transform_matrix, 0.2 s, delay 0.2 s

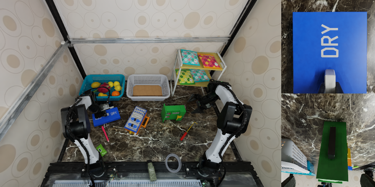R 365 -294 140, 4 60 -80, -99 -6 -10, 88. L 356 326 49, 14 -36 -92, -93 -36 0, 12. Camera -122 65 875, 64 0 -77, 0 -100 0
right matrix: 0.101 -0.994 0.044 0.365 -0.801 -0.055 0.596 -0.294 -0.590 -0.095 -0.802 0.140; gripper: 0.088
left matrix: 0.331 -0.933 0.144 0.356 -0.859 -0.361 -0.363 0.326 0.390 -0.004 -0.921 0.049; gripper: 0.012

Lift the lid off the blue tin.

right matrix: 0.101 -0.994 0.044 0.365 -0.801 -0.055 0.596 -0.294 -0.590 -0.095 -0.801 0.140; gripper: 0.087
left matrix: 0.327 -0.936 0.132 0.351 -0.849 -0.352 -0.395 0.323 0.416 0.017 -0.909 0.048; gripper: 0.000
